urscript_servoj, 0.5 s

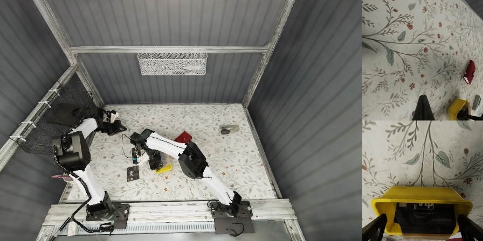R joints 58 140 128 -82 5 -47, 251 76 59, 3 -12 -99, 96 27 -1, 94. L joints 12 114 83 -39 39 -2, 450 296 99, 39 -56 -73, -2 -80 60, 0. Camera -124 -59 886, 63 -1 -78, -2 -100 -1
servoj([1.0139, 2.4482, 2.2378, -1.4332, 0.0951, -0.8166]) # right
rq_move(4) # right
servoj([0.2141, 1.9841, 1.4436, -0.6807, 0.6773, -0.0299]) # left
rq_move(255) # left

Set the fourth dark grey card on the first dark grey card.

servoj([1.0071, 2.4617, 2.2388, -1.4265, 0.0933, -0.8037]) # right
rq_move(3) # right
